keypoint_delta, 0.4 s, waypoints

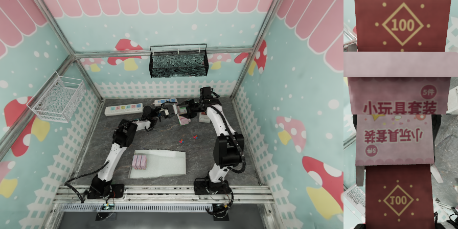R 34 675 539, -83 49 25, 22 72 -66, 57. L 10 748 618, 96 -26 6, 23 73 -64, 65. Camera 922, -2 80 60, 100 2 0

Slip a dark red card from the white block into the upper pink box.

R493501515504512496503500497 L500499500498494505498500498
